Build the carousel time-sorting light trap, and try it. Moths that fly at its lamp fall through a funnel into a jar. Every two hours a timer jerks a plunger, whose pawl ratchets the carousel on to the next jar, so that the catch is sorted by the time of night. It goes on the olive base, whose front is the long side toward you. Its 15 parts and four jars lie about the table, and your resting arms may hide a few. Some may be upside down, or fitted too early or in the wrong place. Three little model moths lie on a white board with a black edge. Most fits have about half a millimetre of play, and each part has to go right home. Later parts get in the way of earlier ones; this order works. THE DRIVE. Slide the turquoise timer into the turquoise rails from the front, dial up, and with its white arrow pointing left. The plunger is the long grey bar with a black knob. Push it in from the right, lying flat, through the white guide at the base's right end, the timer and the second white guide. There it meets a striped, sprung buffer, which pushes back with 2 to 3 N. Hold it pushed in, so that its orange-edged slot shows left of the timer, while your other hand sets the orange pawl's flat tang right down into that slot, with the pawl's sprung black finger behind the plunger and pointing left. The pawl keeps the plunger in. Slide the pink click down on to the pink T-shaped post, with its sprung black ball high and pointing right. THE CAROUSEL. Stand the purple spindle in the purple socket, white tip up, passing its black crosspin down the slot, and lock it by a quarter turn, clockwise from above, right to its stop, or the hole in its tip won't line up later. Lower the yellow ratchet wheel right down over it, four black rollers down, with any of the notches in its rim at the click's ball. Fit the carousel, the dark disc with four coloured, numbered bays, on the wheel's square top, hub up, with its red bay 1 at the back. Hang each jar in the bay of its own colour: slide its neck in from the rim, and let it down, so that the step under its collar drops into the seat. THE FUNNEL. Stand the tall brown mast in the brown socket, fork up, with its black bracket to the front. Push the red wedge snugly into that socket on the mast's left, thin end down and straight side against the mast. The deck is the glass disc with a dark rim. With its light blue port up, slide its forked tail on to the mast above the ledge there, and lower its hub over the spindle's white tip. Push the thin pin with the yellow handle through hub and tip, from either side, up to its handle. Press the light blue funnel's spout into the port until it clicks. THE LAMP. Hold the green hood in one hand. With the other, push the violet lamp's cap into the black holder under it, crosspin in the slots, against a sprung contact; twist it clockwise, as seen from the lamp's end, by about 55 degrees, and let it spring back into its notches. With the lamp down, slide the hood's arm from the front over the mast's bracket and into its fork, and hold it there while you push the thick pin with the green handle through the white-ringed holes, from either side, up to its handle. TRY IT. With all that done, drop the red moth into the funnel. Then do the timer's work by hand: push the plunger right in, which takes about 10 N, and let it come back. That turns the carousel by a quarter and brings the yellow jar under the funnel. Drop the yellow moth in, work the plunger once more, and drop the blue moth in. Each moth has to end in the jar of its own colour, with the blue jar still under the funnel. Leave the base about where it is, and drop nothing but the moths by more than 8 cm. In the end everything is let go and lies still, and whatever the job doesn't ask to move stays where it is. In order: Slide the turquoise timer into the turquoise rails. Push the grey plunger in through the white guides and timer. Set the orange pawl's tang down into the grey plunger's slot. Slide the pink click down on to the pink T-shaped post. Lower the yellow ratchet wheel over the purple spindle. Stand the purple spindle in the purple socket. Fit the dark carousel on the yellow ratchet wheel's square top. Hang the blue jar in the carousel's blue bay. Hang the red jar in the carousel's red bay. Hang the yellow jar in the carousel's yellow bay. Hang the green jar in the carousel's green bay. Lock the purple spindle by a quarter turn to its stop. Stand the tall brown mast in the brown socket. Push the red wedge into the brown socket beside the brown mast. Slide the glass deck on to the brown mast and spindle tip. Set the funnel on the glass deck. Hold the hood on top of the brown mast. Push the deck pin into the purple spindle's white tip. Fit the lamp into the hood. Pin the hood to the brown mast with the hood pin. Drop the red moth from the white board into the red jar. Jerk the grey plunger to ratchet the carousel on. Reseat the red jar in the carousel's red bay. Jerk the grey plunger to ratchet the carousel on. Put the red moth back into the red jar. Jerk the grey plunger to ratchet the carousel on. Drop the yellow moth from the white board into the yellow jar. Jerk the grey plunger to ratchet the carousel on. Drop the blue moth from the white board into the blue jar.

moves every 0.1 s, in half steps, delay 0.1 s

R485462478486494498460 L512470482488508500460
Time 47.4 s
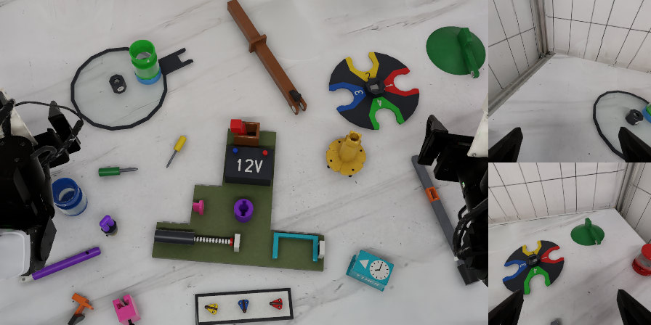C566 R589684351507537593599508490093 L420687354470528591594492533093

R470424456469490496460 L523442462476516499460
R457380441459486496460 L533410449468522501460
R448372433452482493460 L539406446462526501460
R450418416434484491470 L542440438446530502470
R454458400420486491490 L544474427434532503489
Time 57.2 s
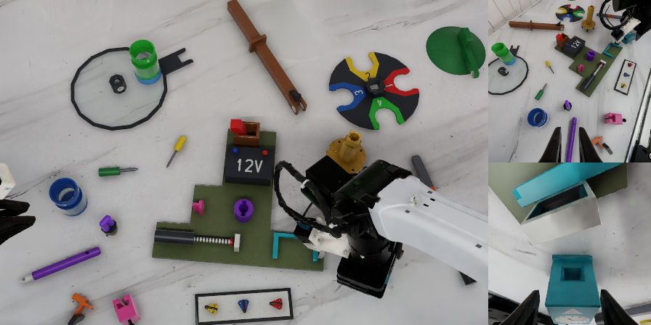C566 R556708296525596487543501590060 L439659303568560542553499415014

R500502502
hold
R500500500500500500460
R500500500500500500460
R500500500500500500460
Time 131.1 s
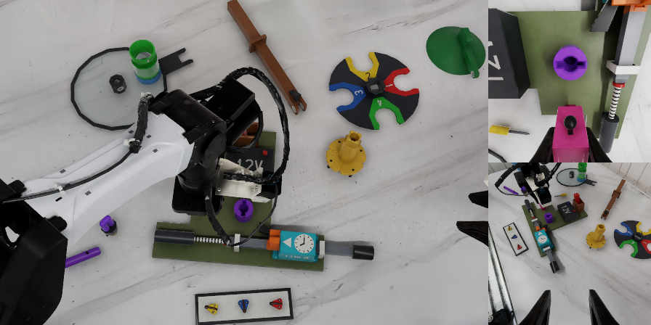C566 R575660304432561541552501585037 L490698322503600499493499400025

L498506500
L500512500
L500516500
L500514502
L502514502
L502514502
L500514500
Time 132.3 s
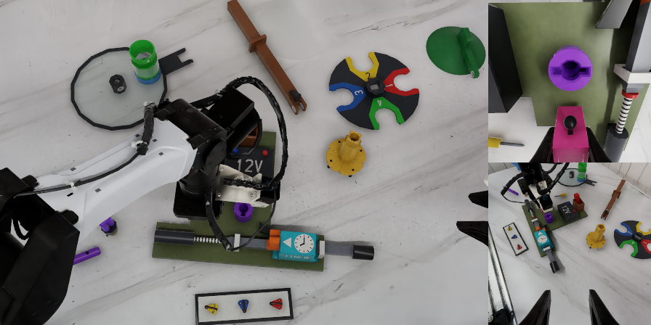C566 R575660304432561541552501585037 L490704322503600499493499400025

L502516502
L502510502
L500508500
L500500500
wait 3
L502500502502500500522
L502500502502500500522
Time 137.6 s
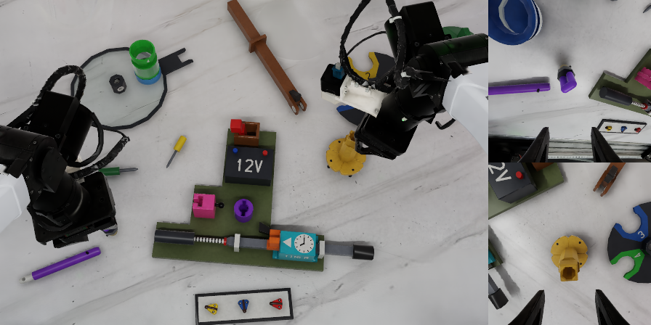C566 R553686343479597512548500588049 L454688308518598500589484542038

L474490488495440493500
L472490488495440493500
L474490488495440493500
L472490486493440493500
L474490486493440491500
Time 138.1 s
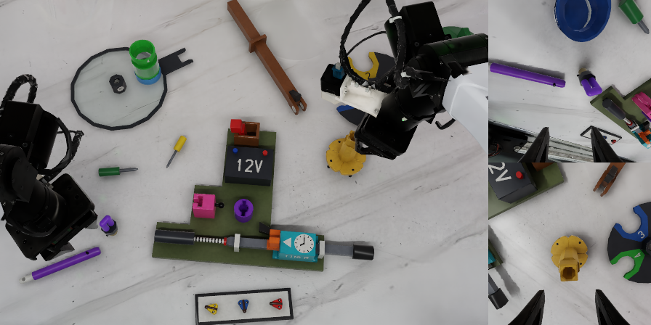C566 R553686343479597512548500588049 L447688307520598503568484572038

L471490484493440491500
L473492482491442491500
L473492480491442491500
L473492480491442491500
L473492478489442491500
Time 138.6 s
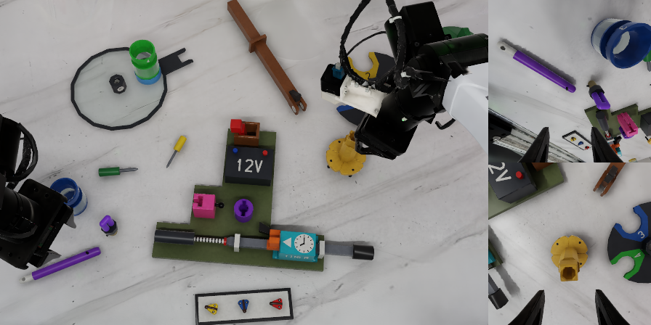C566 R553686343479597512548500588049 L440688305522597507537485591038

L475492477489442491500
L475492477488442490500
L474494475488442490500
L474494475488442490500
L477496477488444490500
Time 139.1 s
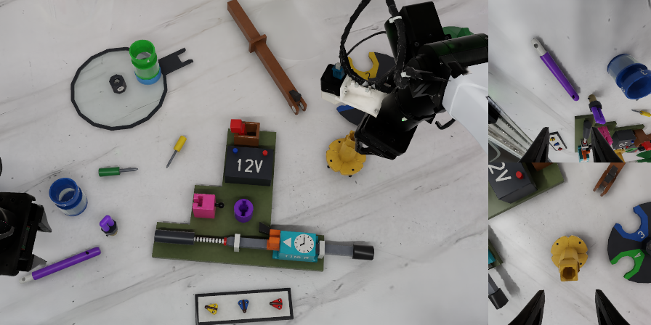C566 R553686343479597512548500588049 L433688303524597510502489599038

L477498477488444488500
L477500477488444488500
L481514478490450489500
L487524482493458491500
L494522487495468493500
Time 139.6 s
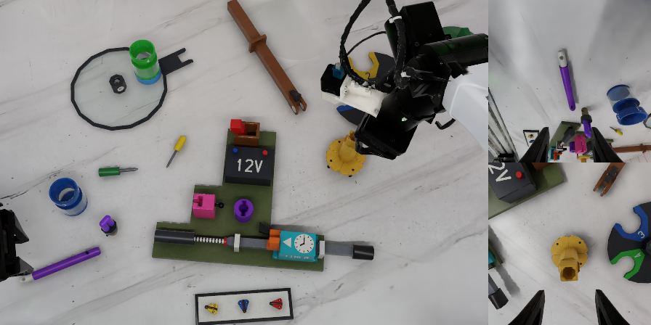C566 R553686343479597512548500588049 L427691299526596510470498595038

L498518500499480496500
L501514508504488497500
L505514507504492497500
L507514507504494497500
L507512507
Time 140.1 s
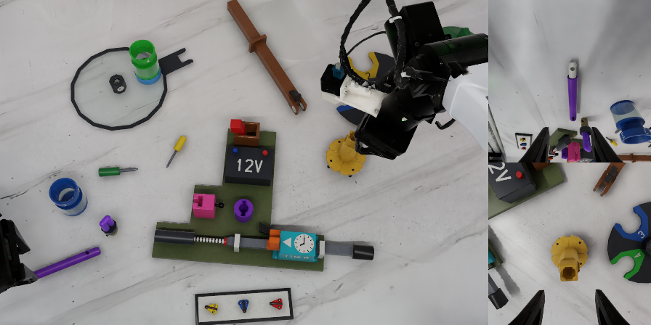C566 R553686343479597512548500588049 L427695298526596511463499593038

L507512507
L507514505
L507510505
L505504505
L505498505
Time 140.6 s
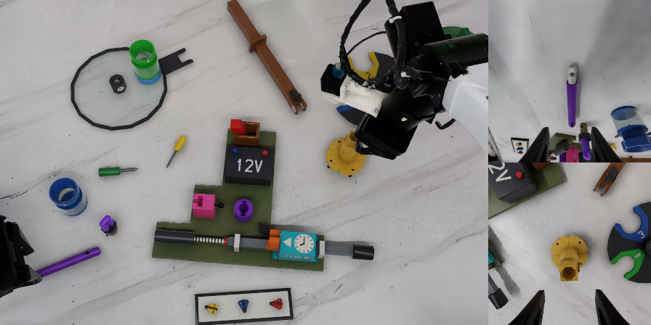C566 R553686343479597512548500588049 L427698299526596512462498593038

L505498503
L506496501
L506496501
L504496499
L502498500
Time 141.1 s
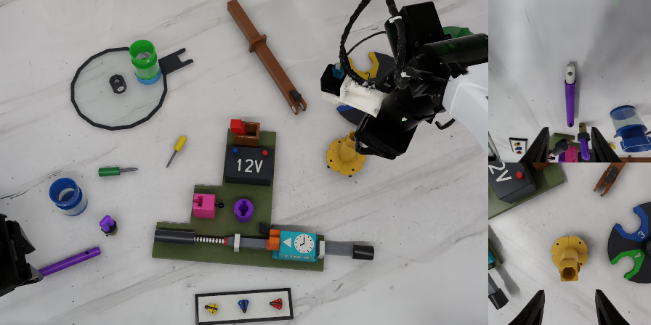C566 R553686343479597512548500588049 L427698299526596513462498592038

hold
hold
R492520503500494502500 L508518503502500502500
R487536508500490502500 L513536504
R485540508500490502500 L513540506504500501500
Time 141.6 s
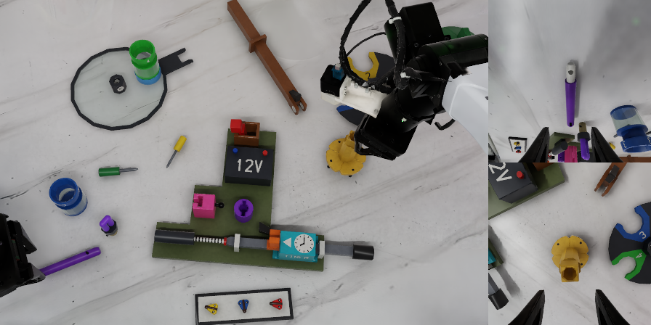C566 R553688343478597510547501588049 L429700299527596512462499593038

R484536514504490501500 L506536511506498503500
R482526517506492501500 L503530518508498503500
R484520516508494501500 L504530518506498503500
R488514514506496501500 L502522514
R490512512506496501500 L500518514
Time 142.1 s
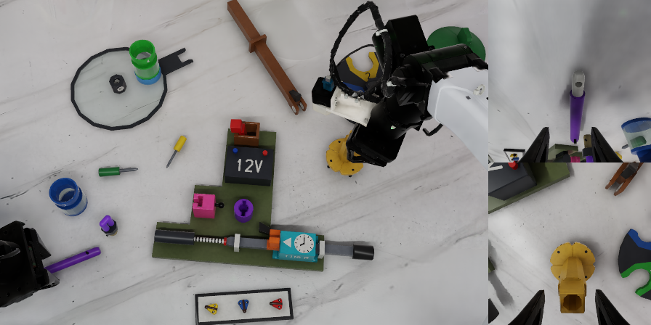C566 R551695344478597508544502590049 L431707299527595514462497592038

R490512512506496501500 L500518512
R489514510506496501500 L501520508
R489516510 L501522506
R489516510 L501522508
R491512511 L499518508
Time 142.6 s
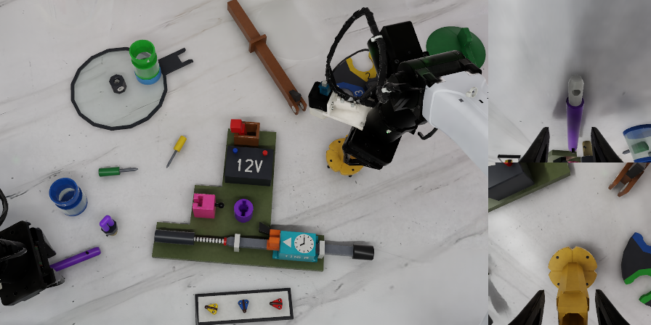C566 R550698344478597509544502590049 L432709300527595515461497592038

R491506509 L499512506
R493502509 L497508505
R493500509 L498506502
R495500507 L498506500
R495500505 L498506500
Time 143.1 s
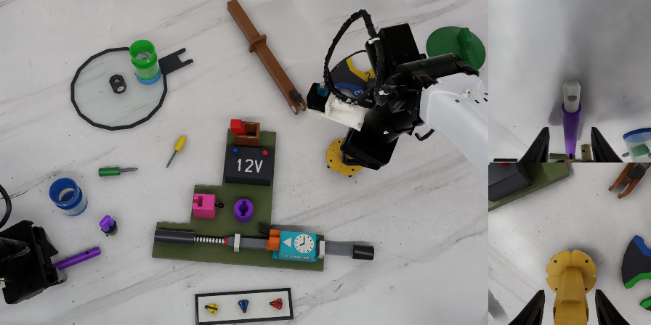C566 R550699345478597510543501590049 L432710301526595516461496592038

R495500505 L498506498
R496500503 L498504498
hold
hold
R502500500500500500460 L498500500500502500461
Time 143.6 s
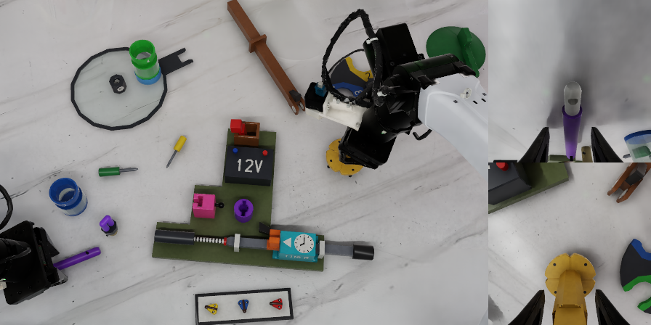C566 R549699345477597511543500590049 L432711301526595516461496592038

R502500500498500500460 L498500500500502500461
R502500500498500500470 L500500500500502500484
R502500500500502500475 L500500500500502500488
R502500500498502500475 L500500500500502500488
R502500500498502500475 L498500500500500500488
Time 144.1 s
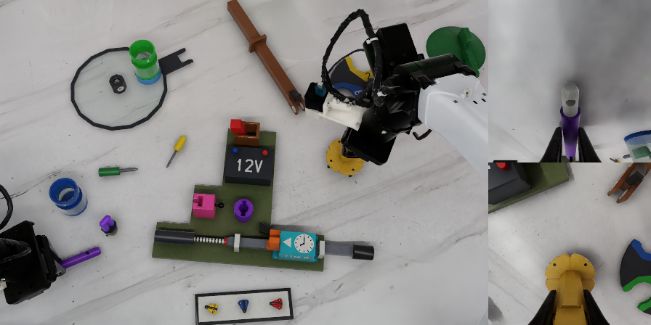C566 R549699345477597511542500591026 L432711301526595516461496592013

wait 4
R500464500 L500460498
R502428498 L500422498
R515400476507502507490 L505394491505512509490
R530384453512504516490 L512388484513524518490
R541388434515504522490 L520414467509530521490
R544396427518504526490 L518436459503528520490
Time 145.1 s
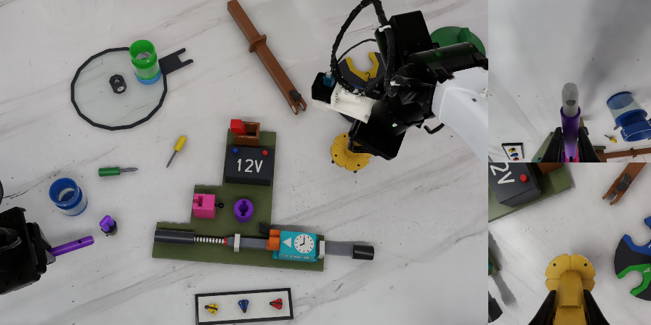C566 R552686341473595513545500589026 L434695302521596521471486595013

R535416432516502526490 L511452462501526520490
R531430433516500526490 L508452473505524522490
R529430435516498526490 L507450479509526521490
R527428436518498526490 L508450483513524520490
R527424434520498527490 L509454489513524520490
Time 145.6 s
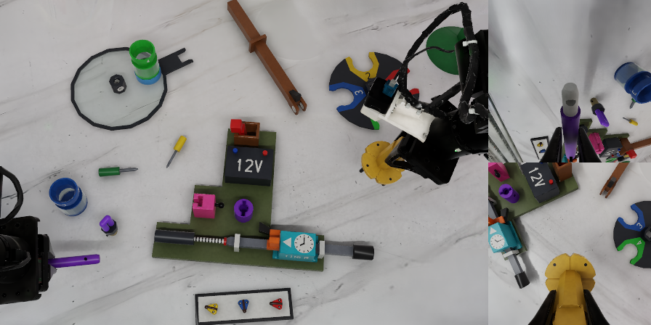C566 R561673329460589522549501587026 L438687297513597520492481598013

R524426430518496528490 L511458490515524522490
R524432430518496528490 L509460495515522522490
R522436426518496528490 L514460500519524524490
R521442422518496530490 L519458507524526525490
R521456418518494530490 L524460513526528527490
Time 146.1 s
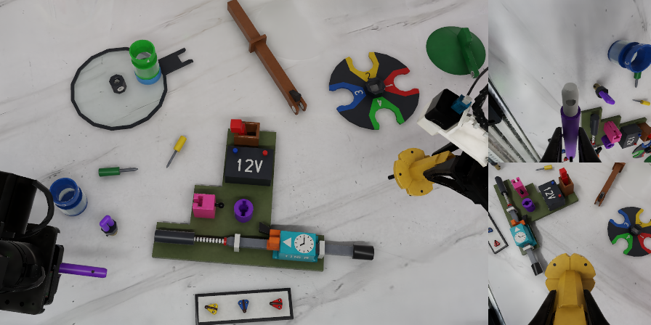C566 R569661319448579533554500584026 L443681294506597525519475595013

R519468419519494532490 L525462519530526526490
R513494419518492530490 L526466525532524526490
R509512422520490529490 L529468530534524526490
R494508442517488522490 L534470538536524525490
R483494464516488514490 L539470545538524523490
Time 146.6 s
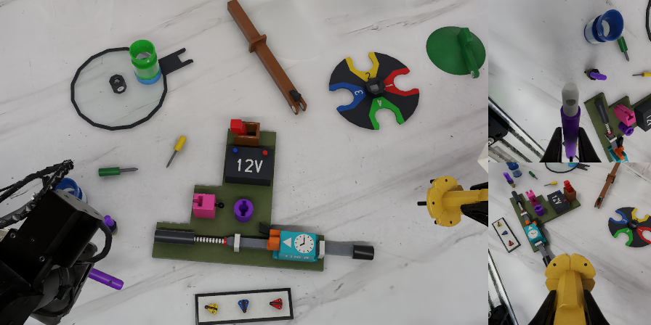C566 R578663306438567540558504582026 L451678294497593536549470582013

R475482481515486508490 L545472550541524520490
R478484487511492507490 L548470552543524518490
R482486488507496505490 L552470553543526518490
R484488488505498505490 L554472553543528518490
R486490490 L556474553543530520490
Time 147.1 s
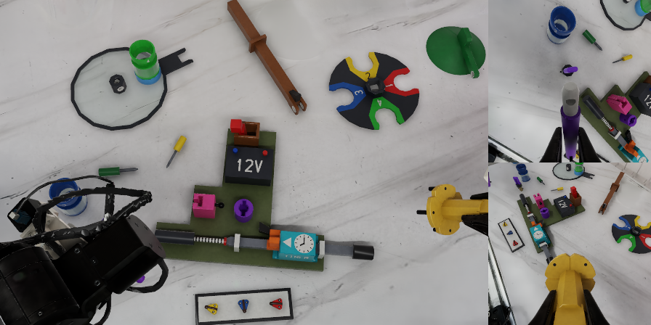C566 R576661305434564540553500585026 L462678299492585552571468562013

R491494491 L558474552543530520490
R495498497 L560474550545530520490
L560476550545530522490
L564476550546530524490
L566474551545530522490
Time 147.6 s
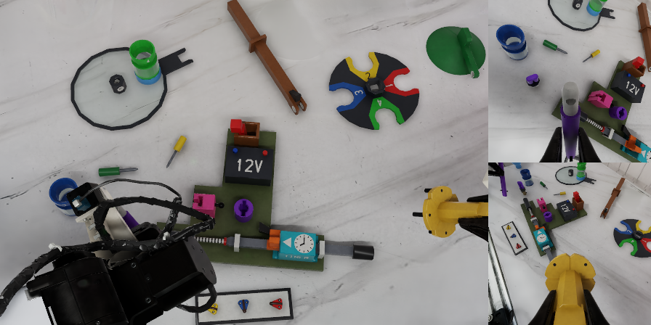C566 R575660304433562541552500585026 L474678305494572569588471537013

L570472551547530522490
L572472550547530522490
L578468552549528521490
L582466553551528521490
L586464552551526519490
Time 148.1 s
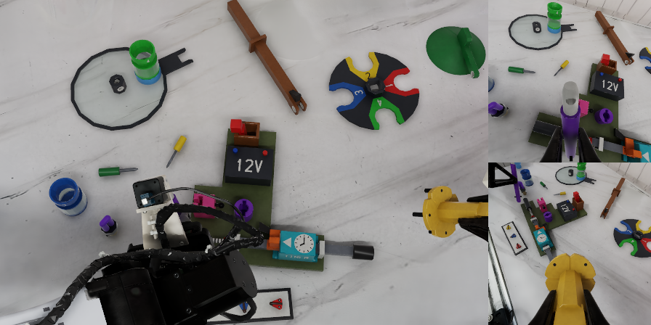C566 R575660304433562541552500585026 L488680312500555583598484511013

L588460552553524517490
L590458550551520515490
L583458547548518511490
L566456537541512504490
L546468528532506498490
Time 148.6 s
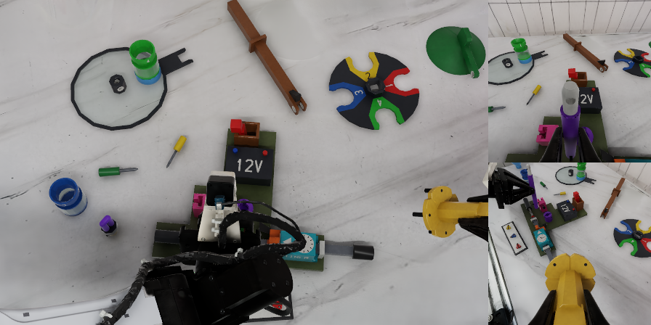C566 R575660304433562541552500585026 L503681319508537593600501491013

L531478520525502492490
L522490515521500491490
L514488510517498490490
L509486507512498488490
L507484505512496484490
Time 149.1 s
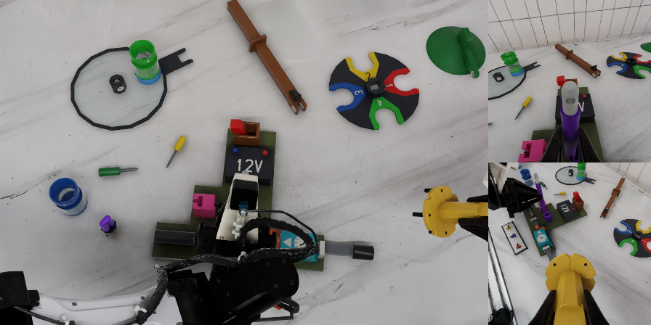C566 R575660304433562541552500585026 L506684321510530595599505488013

L505490505510496486490
L503498504509496489490
L503498504507496489490
L503496504508496487490
L503492504508496487490
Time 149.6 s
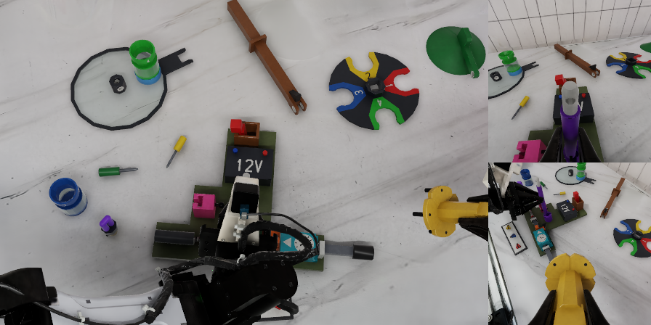C566 R575660304433562541552500585026 L507686321510529595599504488013

L503488504508496487490
L503482504506496487490
L502482502507496489490
L500482502507496489490
L500482502507496489490
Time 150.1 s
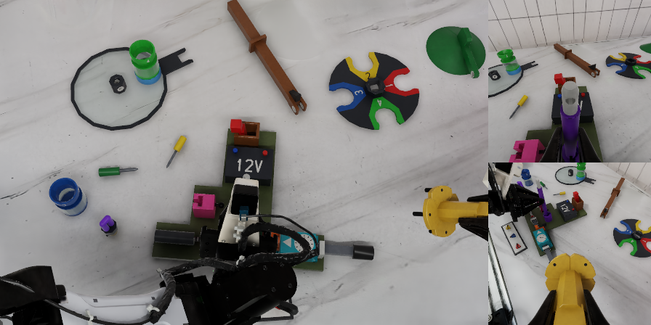C566 R575660304433562541553500585026 L507687321510527596599503488013

L500484502505498491490
L500488502503498494490
L500492500
L500494500
L500494500
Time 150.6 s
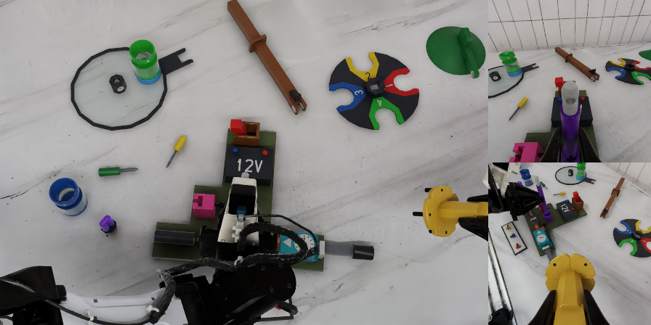C566 R575660304433562541553500585026 L507686322510525596599500490013

L500496500
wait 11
L500504500
hold
L502504500
L502506500
L500506500
L500506500
L500508500
L500508500
L502510498
L502510498
L502510500
L502510500
L502512500
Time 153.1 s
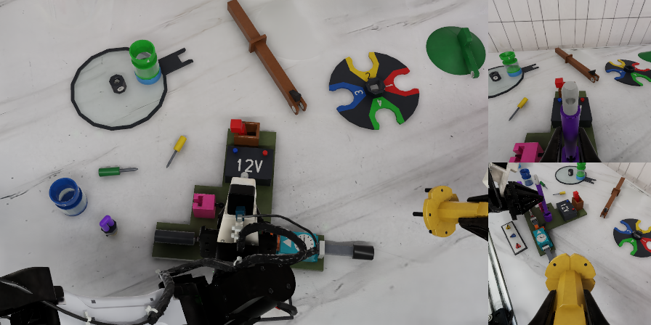C566 R575660304433562541553500585026 L507685322510525596599499490013

L502512500
L502514500
L502512500
L502512500
L502512500
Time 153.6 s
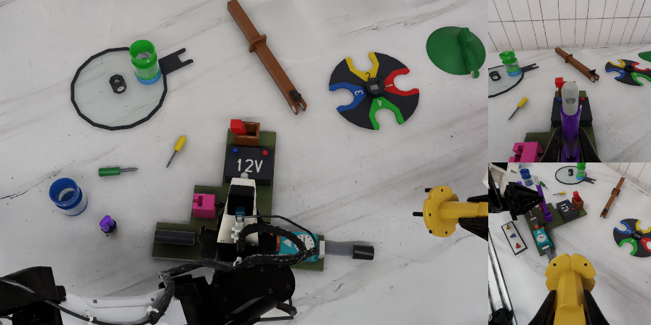C566 R575660304433562541553500585026 L507685322510525596599499490013

L502514498
L502512498
L502508498
L502508500
L502512500
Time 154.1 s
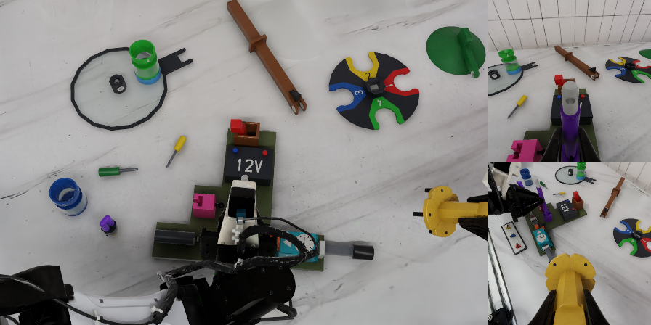C566 R575660304433562541553500585026 L507687321510525596599500490013

L500518500
L500518500
L502518500
L502520500
L502520500
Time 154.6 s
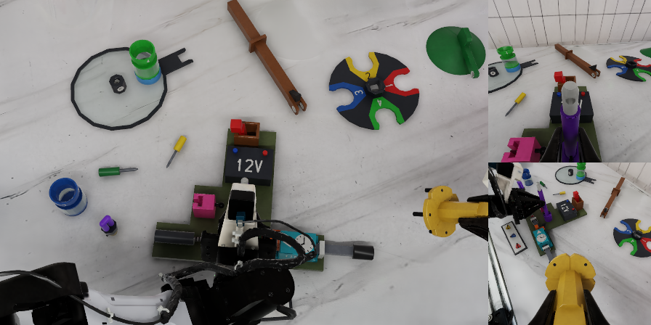C566 R575660304433562541553500585026 L507690322510525596600500490013

L502518500
L502518500
L502518500
L502518500
L502512500
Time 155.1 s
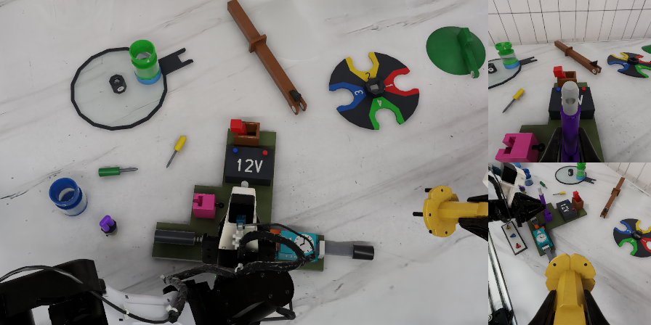C566 R575660304433562541553500585026 L507694322510525596600500490013

L502508500
L502506500
L502506500
L502506500
L502506500
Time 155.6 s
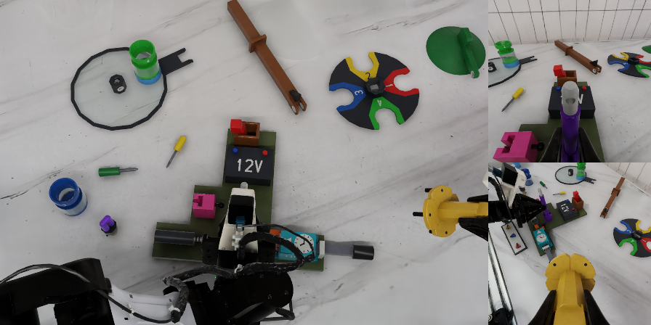C566 R575660304433562541553500585026 L507694322510525596600499490013

L502506500
L502506500
L502506500
L500500500500500500490
hold
